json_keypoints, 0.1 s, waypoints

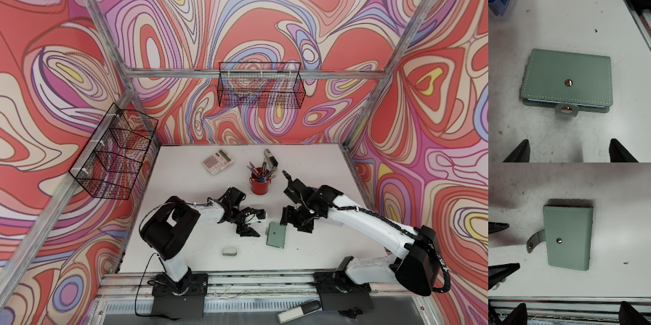R 174 -113 136, 4 23 -97, -24 -94 -23, 69. L 200 4 49, -15 -76 -63, -99 15 7, 59. Camera -124 74 888, 63 -1 -77, -2 -100 1
{"right": {"points": [168.9, -140.6, 252.6, 184.4, -71.4, 146.1, 163.1, -155.4, 125.6]}, "left": {"points": [218.3, 95.9, 124.0, 160.6, 10.1, 51.3, 238.9, -1.5, 46.1]}}

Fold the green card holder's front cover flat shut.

{"right": {"points": [168.0, -141.4, 251.5, 182.8, -72.7, 144.3, 160.5, -158.0, 124.6]}, "left": {"points": [219.6, 98.3, 144.2, 166.1, 16.1, 64.4, 244.8, 5.6, 62.1]}}
